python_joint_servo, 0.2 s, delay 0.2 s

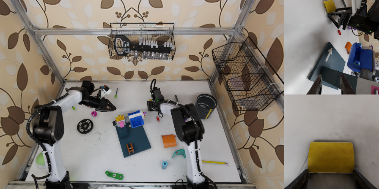R joints 20 127 82 -8 8 10, 511 -140 14, 60 8 -79, 13 -99 0, 71. L joints -7 120 90 -50 55 7, 405 115 125, 0 -83 -56, -34 -53 78, 28. Camera -112 -78 901, 63 3 -78, 2 -100 -2
right.servo_j([0.345, 2.220, 1.429, -0.139, 0.134, 0.168])
right.gripper.move(0.071)
left.servo_j([-0.119, 2.087, 1.569, -0.865, 0.966, 0.129])
left.gripper.move(0.028)

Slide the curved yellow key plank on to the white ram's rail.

right.servo_j([0.346, 2.153, 1.495, -0.273, 0.124, 0.164])
right.gripper.move(0.030)
